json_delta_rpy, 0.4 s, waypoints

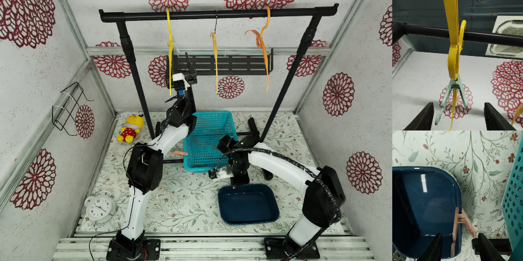R 234 -104 129, 1 -2 -100, 100 6 1, 44. L 477 121 544, 46 18 87, 7 -98 17, 59. Camera -126 64 895, 64 0 -77, -1 -100 0

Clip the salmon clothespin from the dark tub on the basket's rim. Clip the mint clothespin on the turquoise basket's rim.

{"right": {"position": {"x": 3.6, "y": 2.7, "z": -10.6}, "rotation": {"roll": 0.9, "pitch": -1.5, "yaw": 0.0}}, "left": {"position": {"x": 9.5, "y": 4.1, "z": 11.4}, "rotation": {"roll": 0.9, "pitch": -1.1, "yaw": 0.3}, "grip": 0.65}}
